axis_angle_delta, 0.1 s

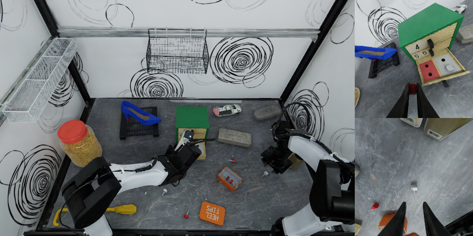R 274 -344 70, 5 -7 -100, -81 -59 0, 34. L 336 50 125, 84 0 -55, -24 -91 -35, 15. Camera -117 58 861, 64 -1 -76, 0 -100 1

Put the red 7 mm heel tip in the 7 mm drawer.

right rotation: 0.13 0.96 0.26 0.1; gripper: 3.4
left position: 2.4 -2.2 1.9; rotation: -0.80 -0.51 0.32 22.9; gripper: 0.0
